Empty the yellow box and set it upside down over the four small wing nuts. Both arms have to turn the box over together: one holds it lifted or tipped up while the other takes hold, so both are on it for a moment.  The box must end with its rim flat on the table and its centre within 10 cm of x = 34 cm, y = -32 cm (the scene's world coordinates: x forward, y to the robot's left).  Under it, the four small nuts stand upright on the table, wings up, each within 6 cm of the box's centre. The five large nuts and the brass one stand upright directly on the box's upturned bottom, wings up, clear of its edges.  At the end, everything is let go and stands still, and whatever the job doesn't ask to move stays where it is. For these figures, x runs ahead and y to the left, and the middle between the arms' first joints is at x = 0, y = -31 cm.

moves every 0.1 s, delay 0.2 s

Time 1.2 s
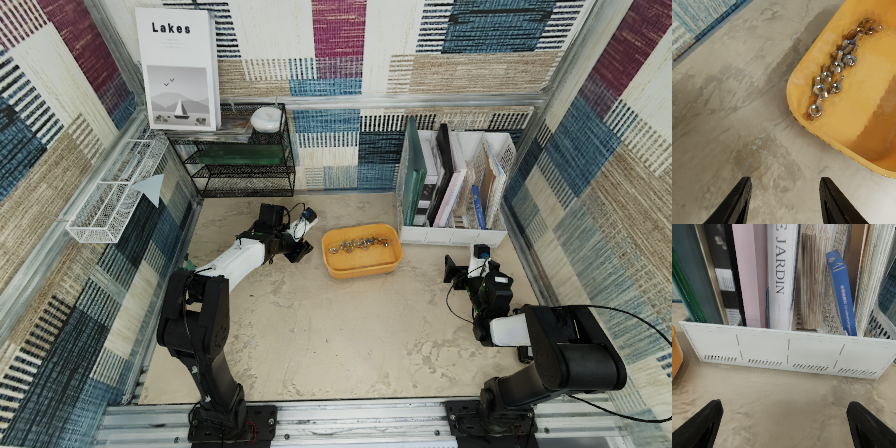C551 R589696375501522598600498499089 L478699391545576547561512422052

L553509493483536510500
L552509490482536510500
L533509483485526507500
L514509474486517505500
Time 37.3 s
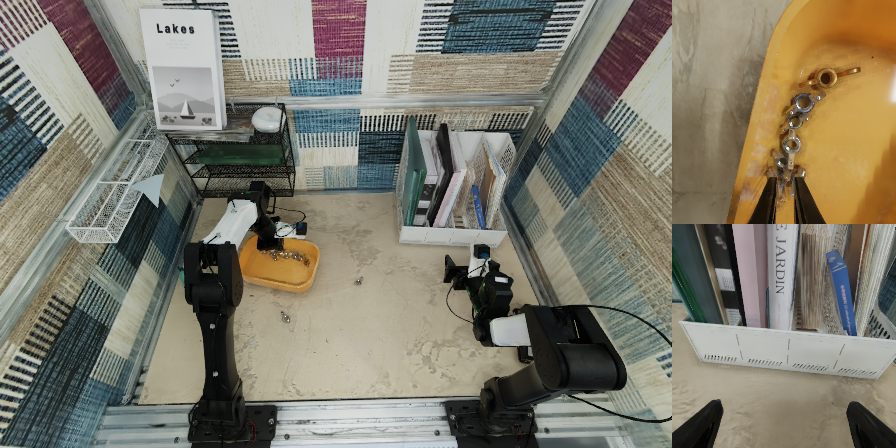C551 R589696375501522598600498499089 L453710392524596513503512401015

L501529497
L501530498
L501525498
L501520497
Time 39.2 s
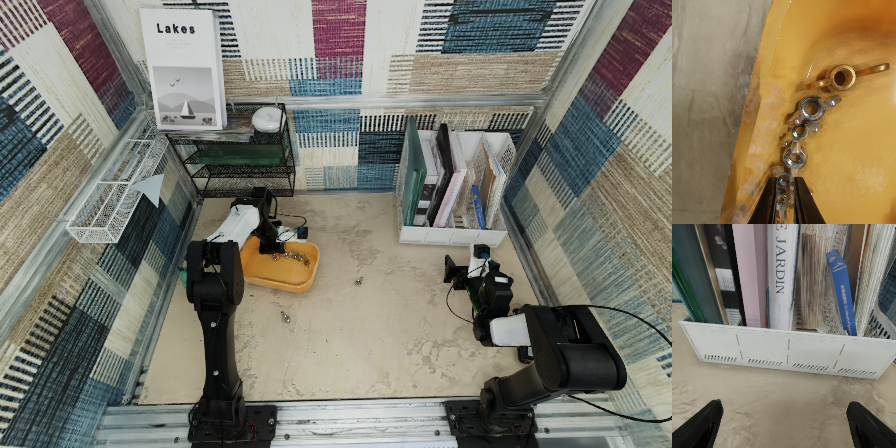C551 R589696375501522598600498499089 L453715393525596513503513401015

L500476497
L500485495
L500487496
L500486499
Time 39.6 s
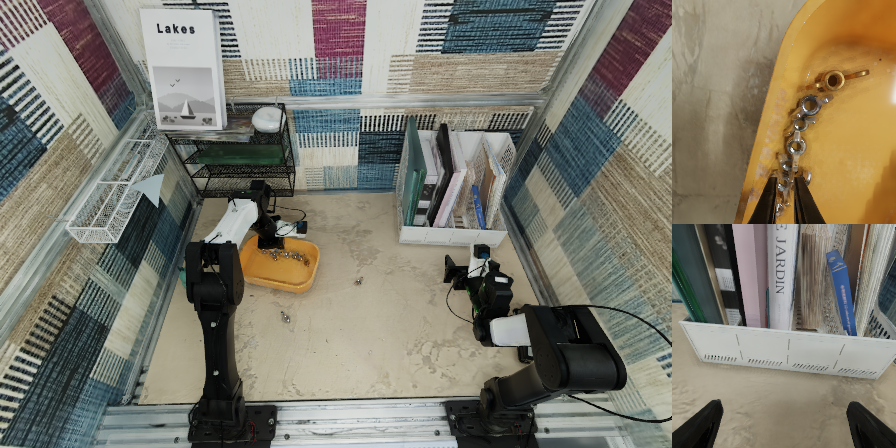C551 R589696375501522598600498499089 L453710393525596512503512401015

L500486500
L500486501
L500488502
L500490501
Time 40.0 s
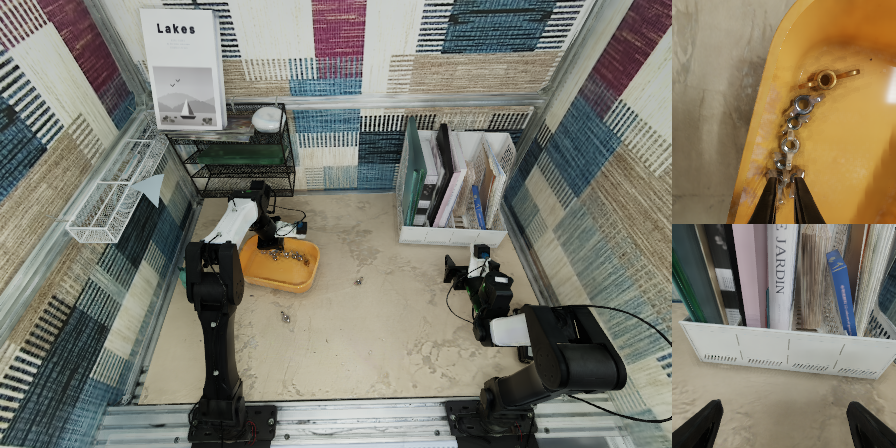C551 R589696375501522598600498499089 L453709392525596511503510401015

L500491501
L500492501
L500493501
L500495501
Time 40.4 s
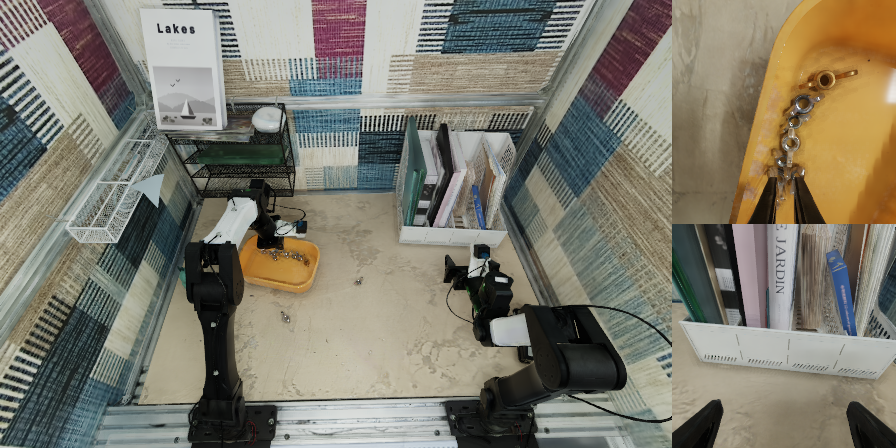C551 R589696375501522598600498499089 L453708392525596511503511401015

hold
hold
L500502501
L500502501
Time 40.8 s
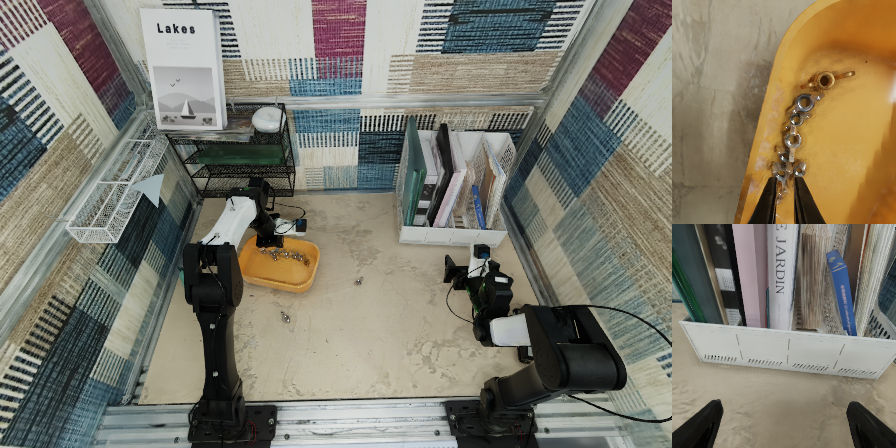C551 R589696375501522598600498499089 L453706392525596512503512401015

L500502500
L500502500
L500502500
L499502500
L499502500
L499502500
L499502500
L499502500
L504499498497488499509
L508497496494476497509
L512495494492466495506
L513493493491460494500
L512492492490457494500
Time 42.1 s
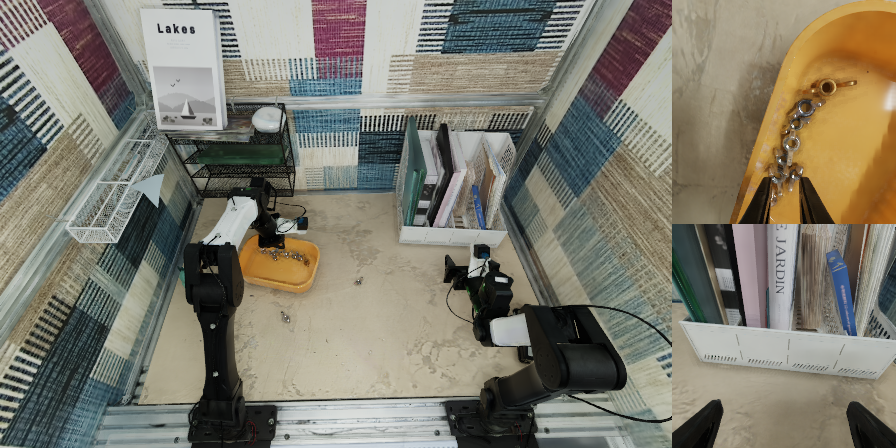C551 R589696375501522598600498499089 L455706392525596512513509401023

L510492494491455494500
L510495494491454495500
L510497494491454495500
L511498495491454495500
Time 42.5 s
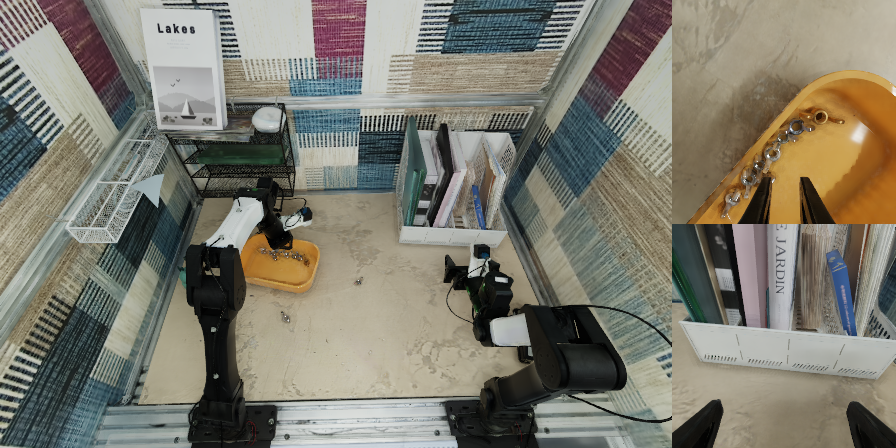C551 R589696375501522598600498499089 L460704390526596512549498413023

L511498495491454495500
L510498495492453495500
L510498495492453495500
L509498496492453495500
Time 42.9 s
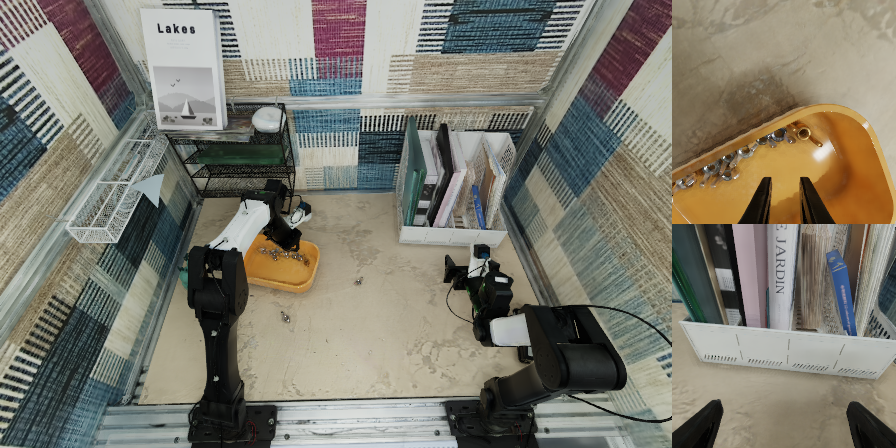C551 R589696375501522598600498499089 L466704387524596512582486444023

L510498497492453495500
L509499496492453495500
L509500495492453495500
L507505496494458496500
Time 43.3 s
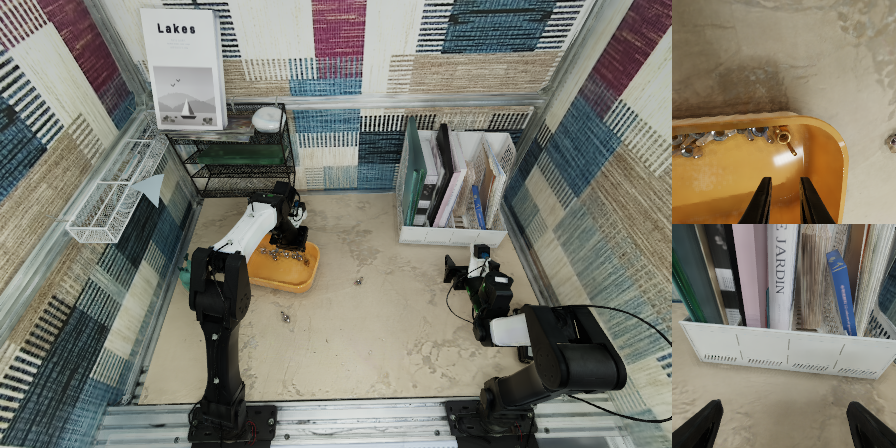C551 R589696375501522598600498499089 L470703386523596513596480479023

L506511497495462496500
L501510500497473498500
L498506503499482500500
L496500505502489501500
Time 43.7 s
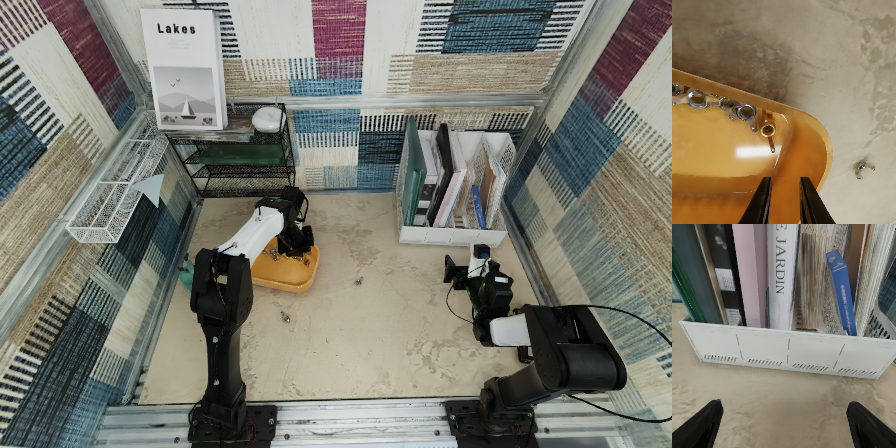C551 R589696375501522598600498499089 L474705383523597512596475516023

L496501504502493502500
L496501503502495502500
L496501502502497502500
L496501501502498502500
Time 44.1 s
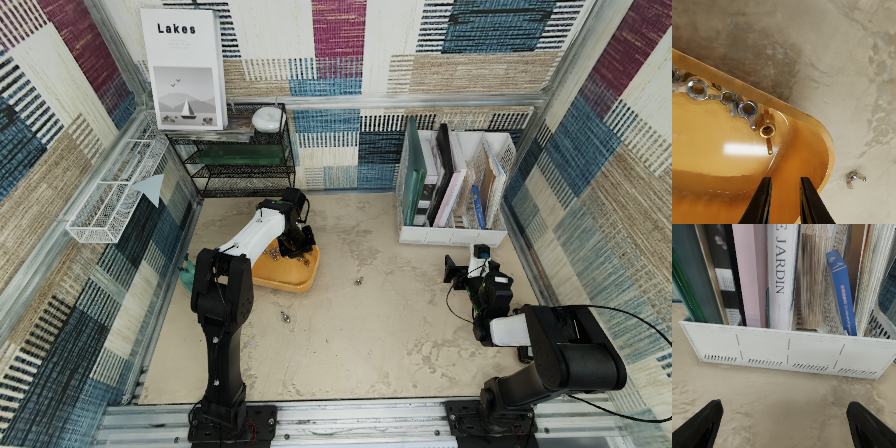C551 R589696375501522598600498499089 L474706384523596514593475525023

L497499501
L498498501
L500498501
hold
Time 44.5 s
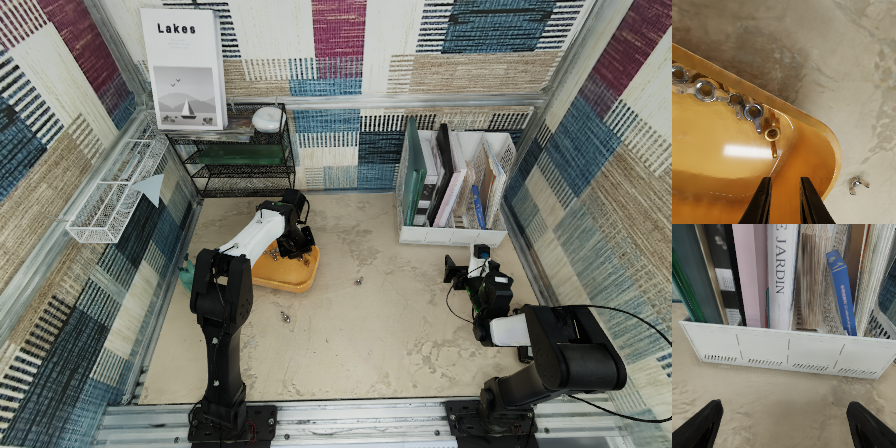C551 R589696375501522598600498499089 L473706384521597515593476527023

hold
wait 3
L501507499
L501514498
L501519499
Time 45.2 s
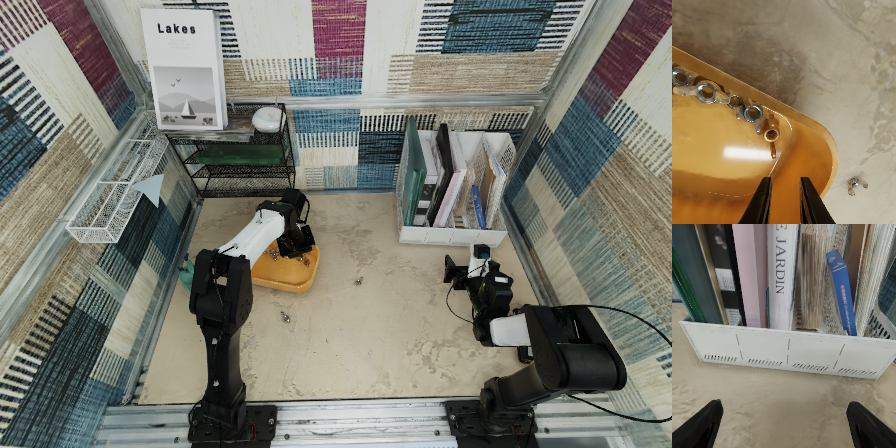C551 R589696375501522598600498499089 L473706384520597516593476527023

L502520501
L502519504
L502521504
L502523504
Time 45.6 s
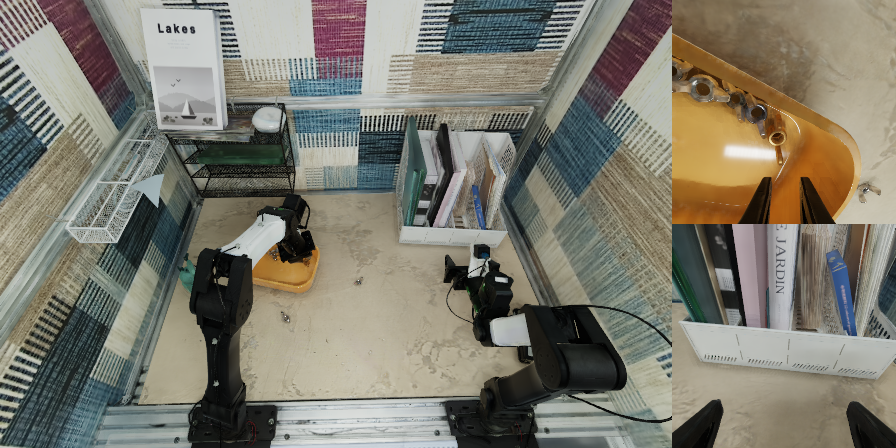C551 R589696375501522598600498499089 L473711383520597515593476527023

L502526504
L501522504
L501519502
L501516501
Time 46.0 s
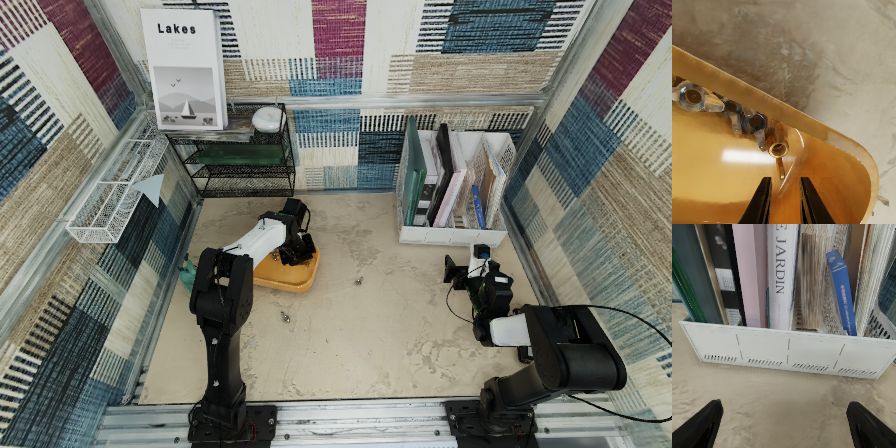C551 R589696375501522598600498499089 L473714384521596518593475527023

L500516500497500500500
L500516499496500500500
L500516499496500500500
L500514498496500500500
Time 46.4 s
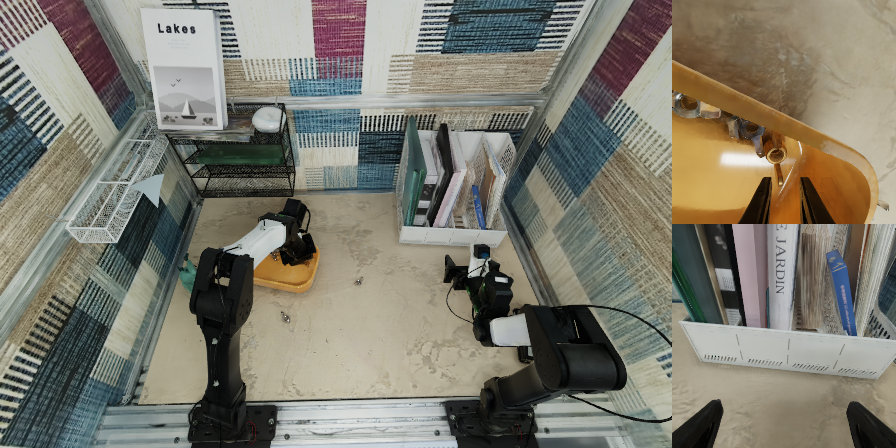C551 R589696375501522598600498499089 L473715384521596519593474526023

L500508500
hold
L500498502
L501498502
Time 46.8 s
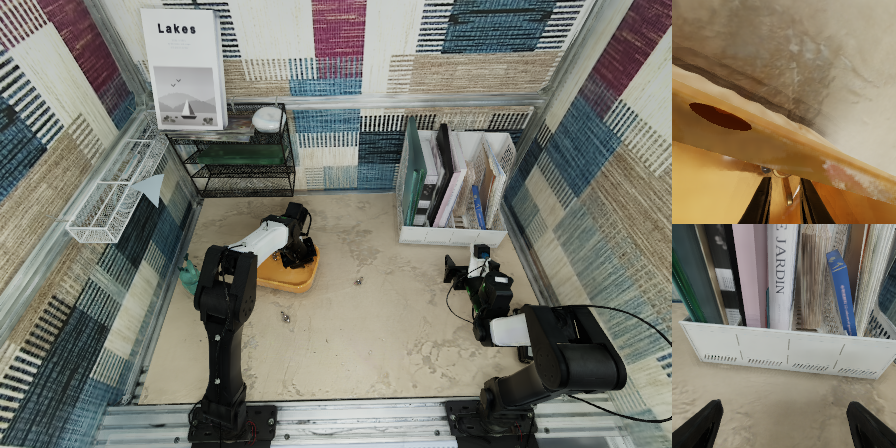C551 R589696375501522598600498499089 L473719383520597515593476527023

L501497502
L501498502
L501498501
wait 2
L500500500500500500495
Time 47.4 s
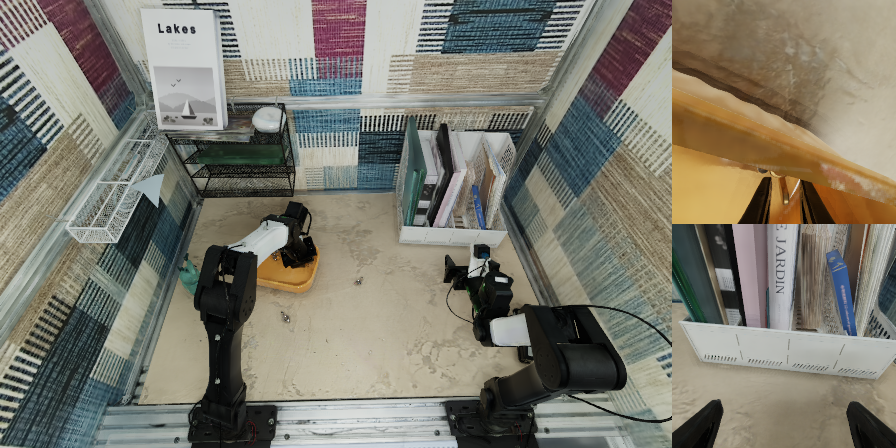C551 R589696375501522598600498499089 L473719384521597516593476527023

L500500500500500501495
L500500500500500501492
L499500500500500501492
L498501499500500501493
L498501499500500501495
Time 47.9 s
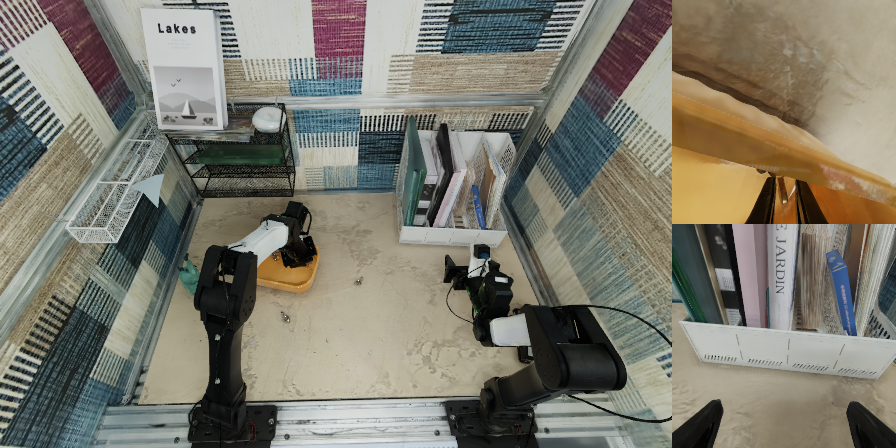C551 R589696375501522598600498499089 L474718384521596516593475527015

L499501499500500501495
L499501498500500500495
L499501499500500500495
hold
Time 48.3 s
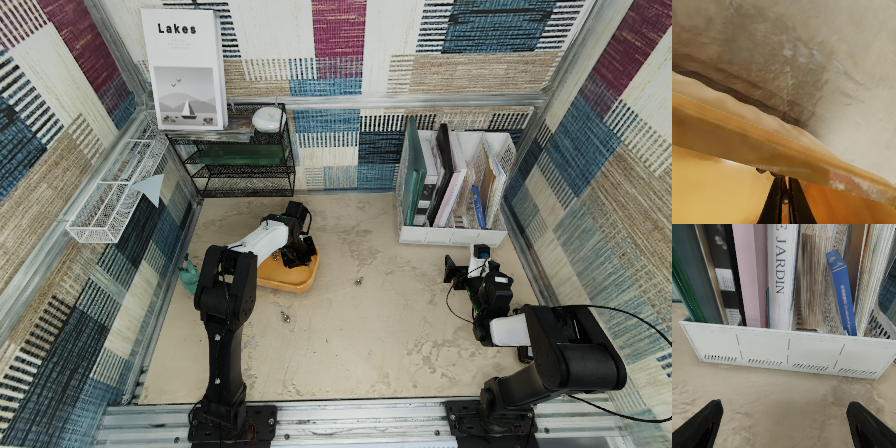C551 R589696375501522598600498499089 L474718384521596516593475527006

L500501498
hold
L500501498500500500506
hold
L499501499
hold
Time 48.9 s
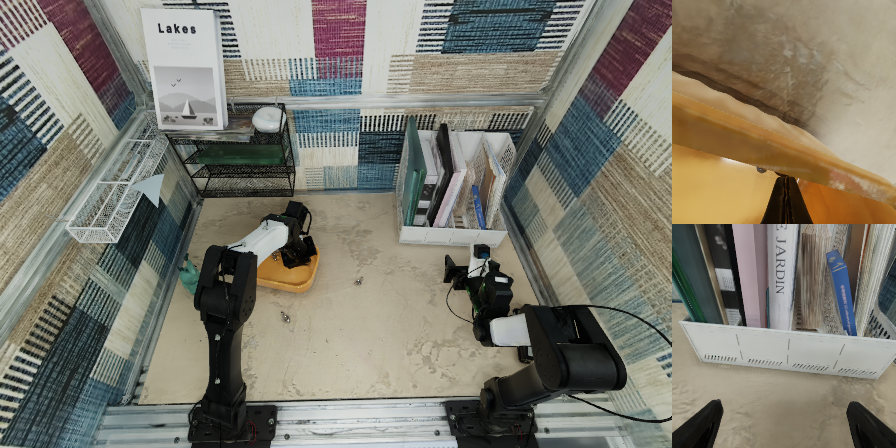C551 R589696375501522598600498499089 L473718384521596516593475527004

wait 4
L499484497
L499467495
L498446491498498503500
L497425490499496505500
L494428473501494506500
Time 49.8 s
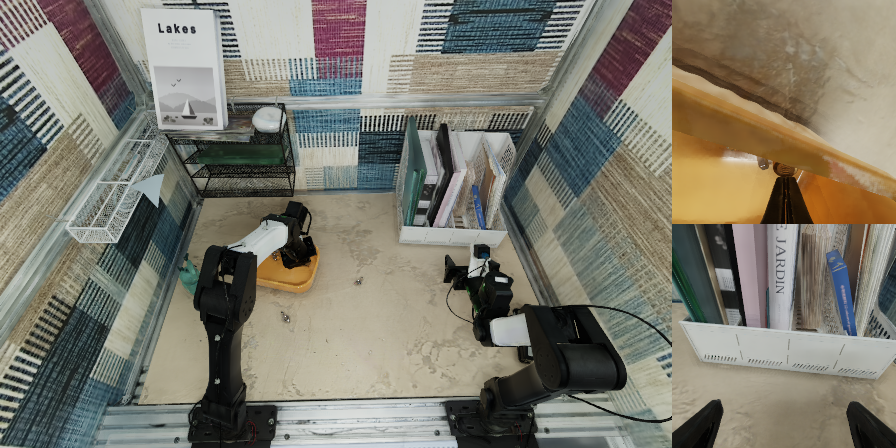C551 R589696375501522598600498499089 L473717382519597512593478528004

L490445450501494508500
L485469428497494509500
L482485424495493509500
L482491430497493509500
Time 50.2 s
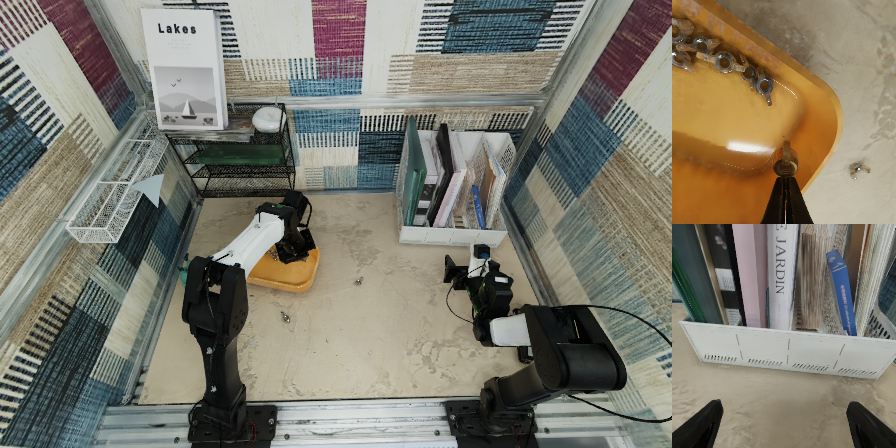C551 R589696375501522598600498499089 L471700371513598514593483531004

L482490434499492509500
L484488435501492509500
L484487436501492508500
L483495437500492509500
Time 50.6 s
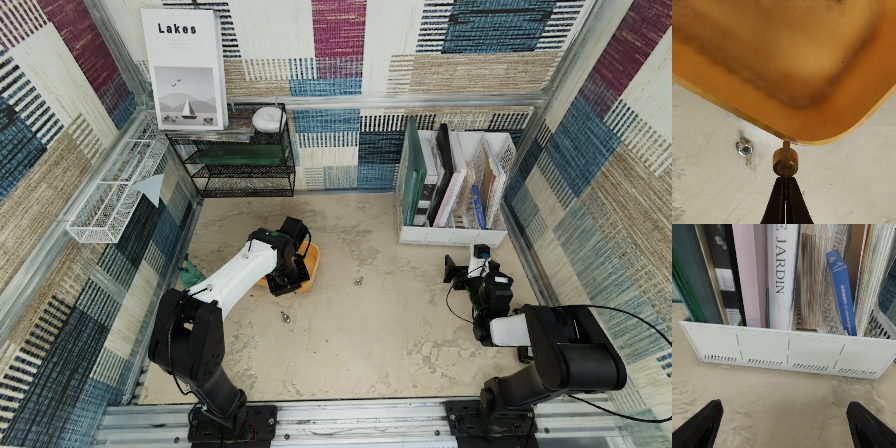C551 R589696375501522598600498499089 L467701349505599509593492536004

L481503439499491509500
L484522457499492508500
L488535475500494505500
L493540493502495503500
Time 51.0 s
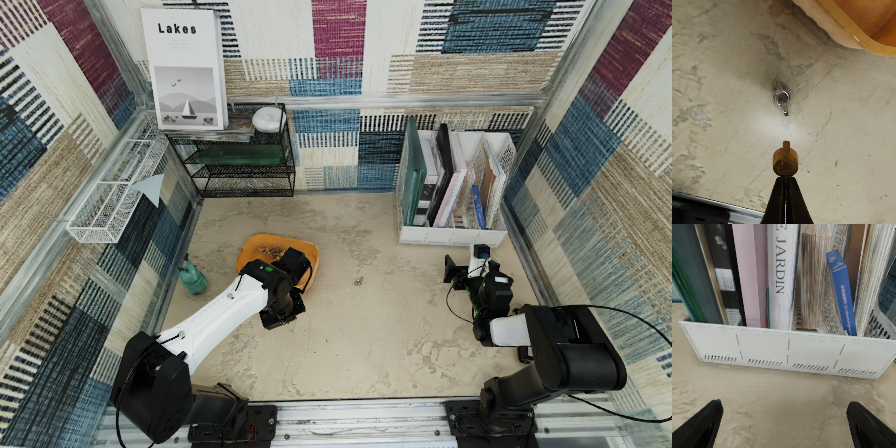C551 R589696375501522598600498499089 L463703326497600507592500540004

L499537505505497501500
L504526513506498500500
L505518514506499499500
L504507513506499499500
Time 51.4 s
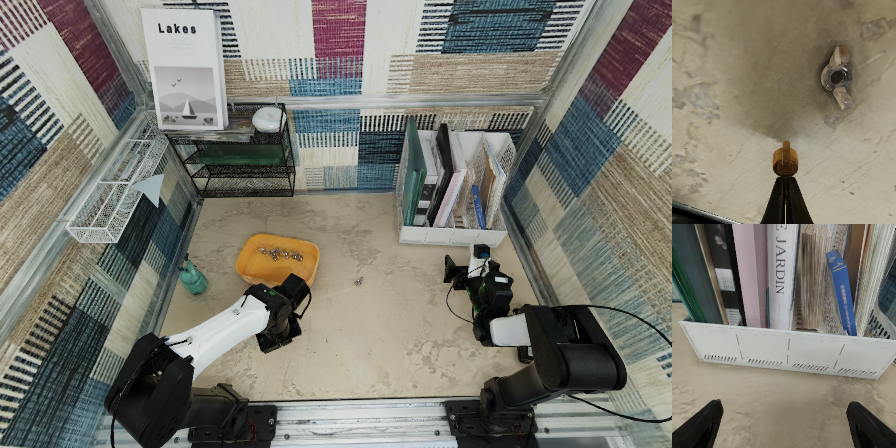C551 R589696375501522598600498499089 L460717321493600504590504543004

L502501510505499500500
L501497508504499501500
L500498506503499501500
L500498506503499501500
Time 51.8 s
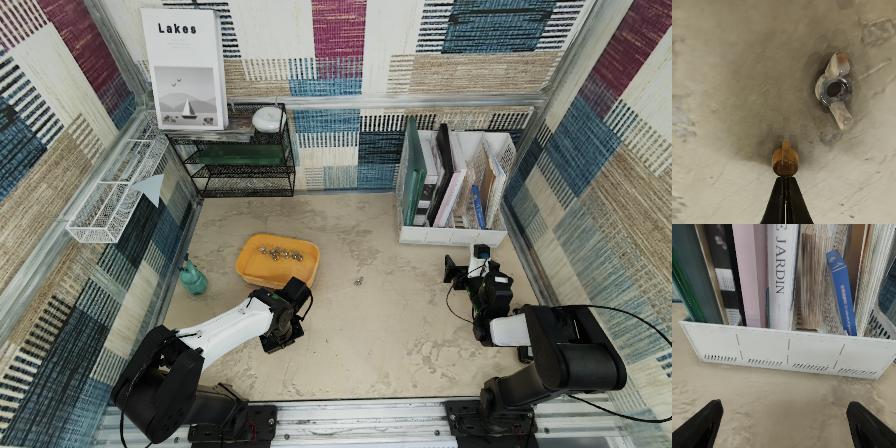C551 R589696375501522598600498499089 L461720323495600506590502543004

L500498505
L499498504
L499498501
L499498500
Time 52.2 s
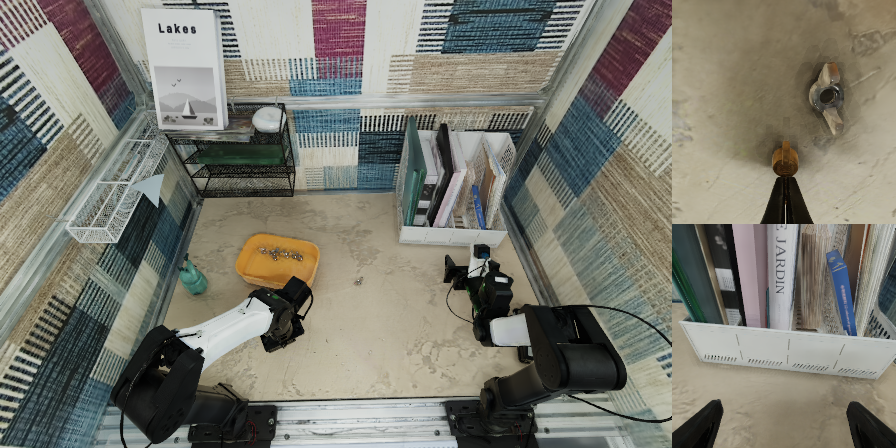C551 R589696375501522598600498499089 L461720324495599508590501544004

hold
hold
L501498501
L501498501
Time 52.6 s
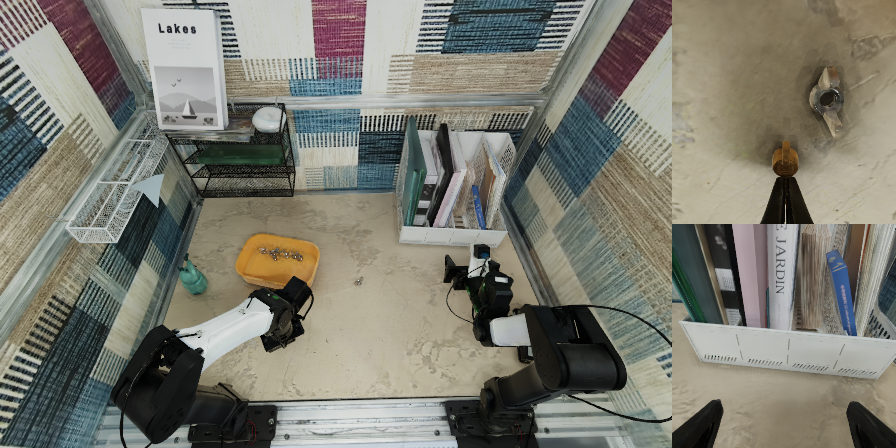C551 R589696375501522598600498499089 L461719324494599509590502544004

L501498501
L501498501
hold
hold
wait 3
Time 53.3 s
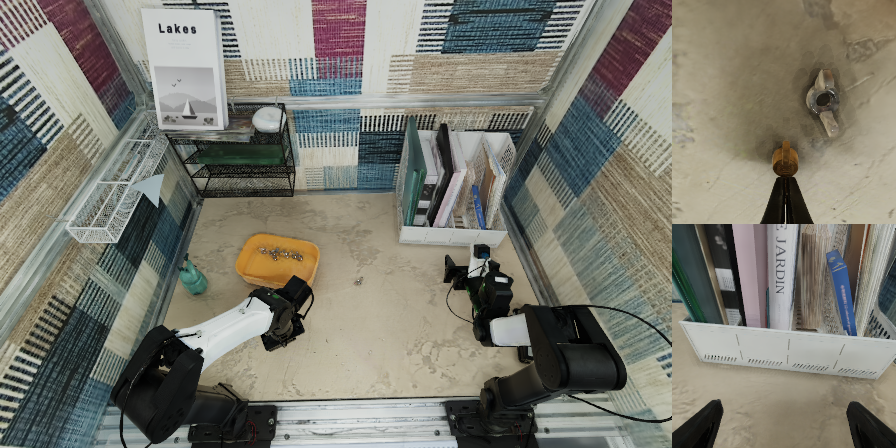C551 R589696375501522598600498499089 L461719325494599509590501544004

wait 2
L500500500500501500522
L500500500500501500522
L500491500500500500514
L500483499
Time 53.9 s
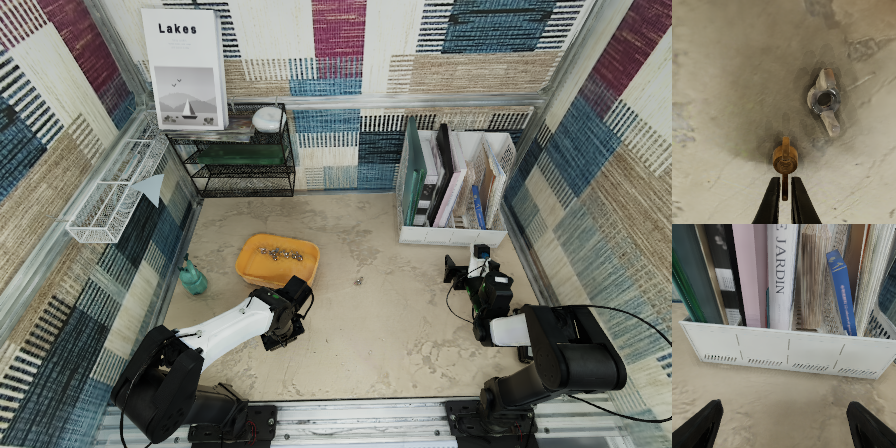C551 R589696375501522598600498499089 L461719325494599509590502544024

L500464500501500499500
L499449499503499499500
L499447512504498499500
L499455524504497500500
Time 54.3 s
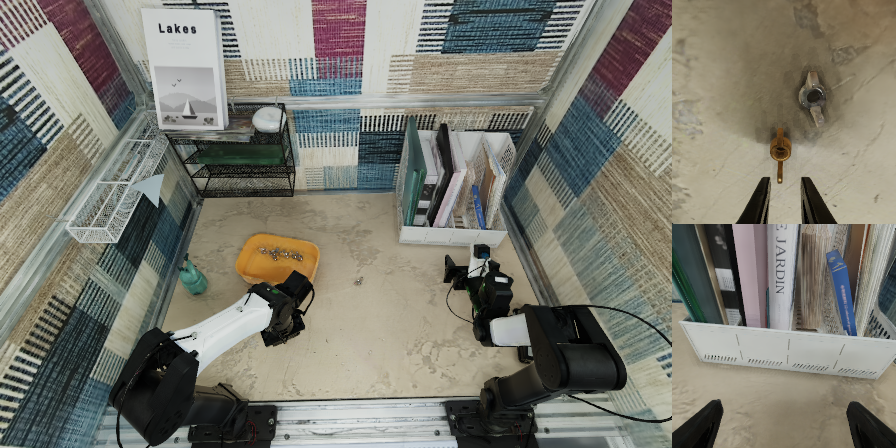C551 R589696375501522598600498499089 L462713326494599510590500544025

L498477539502496501500
L497494551501496502500
L498503558501498501500
L502503563504499500500
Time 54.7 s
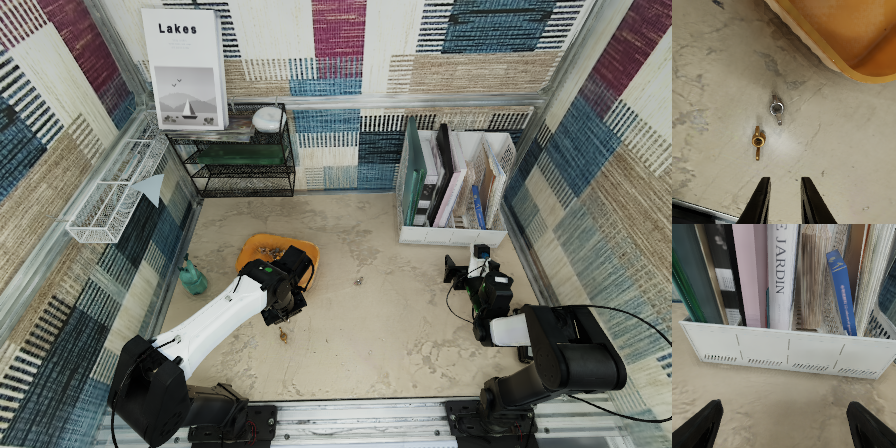C551 R589696375501522598600498499089 L464698336497599516588495547025

L505499567507500499500
L507498570508500498500
L506499570508499498500
L505500570507499498500
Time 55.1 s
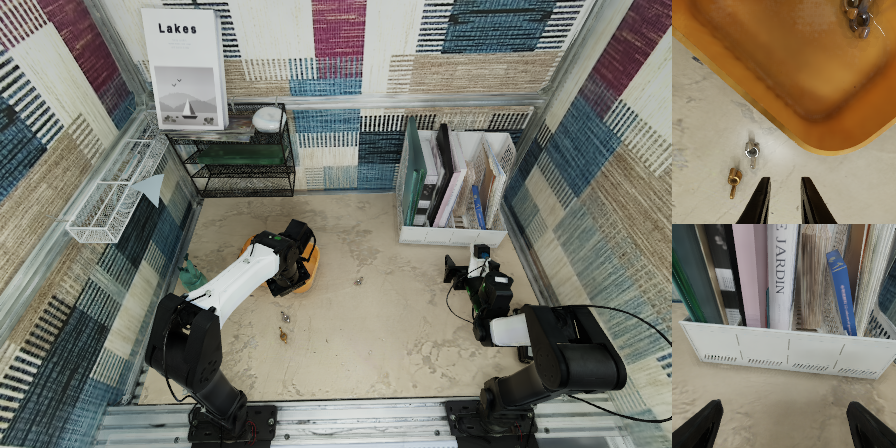C551 R589696375501522598600498499089 L466699358496598517586495550025

L504502569507499498500
L504504568507499498500
L502518550505499499500
L500531533
